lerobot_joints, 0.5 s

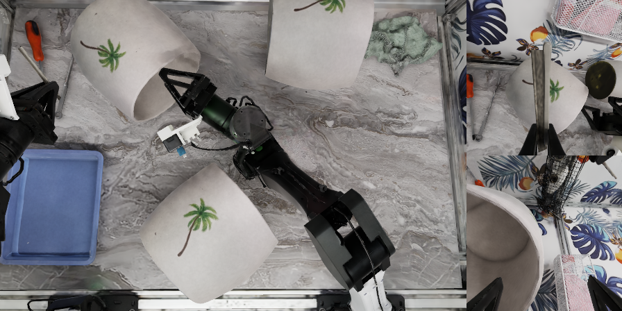R joints 37 129 81 56 -20 -92, 467 115 216, 54 83 15, -15 -7 99, 88. L joints 8 77 74 -25 24 -6, 413 298 311, 86 -27 -44, -16 -95 28, 11. Camera 199 5 902, 17 -2 -98, 0 -100 2
{"right_j1.pos": 37.3, "right_j2.pos": 128.6, "right_j3.pos": 81.4, "right_j4.pos": 56.3, "right_j5.pos": -20.2, "right_j6.pos": -92.5, "right_grip.pos": 94, "left_j1.pos": 8.4, "left_j2.pos": 76.8, "left_j3.pos": 73.6, "left_j4.pos": -25.3, "left_j5.pos": 23.8, "left_j6.pos": -6.1, "left_grip.pos": 11}

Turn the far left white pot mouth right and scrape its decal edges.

{"right_j1.pos": 38.5, "right_j2.pos": 134.6, "right_j3.pos": 92.6, "right_j4.pos": 50.6, "right_j5.pos": -19.5, "right_j6.pos": -92.4, "right_grip.pos": 95, "left_j1.pos": 8.4, "left_j2.pos": 76.8, "left_j3.pos": 73.6, "left_j4.pos": -25.3, "left_j5.pos": 23.8, "left_j6.pos": -6.1, "left_grip.pos": 0}
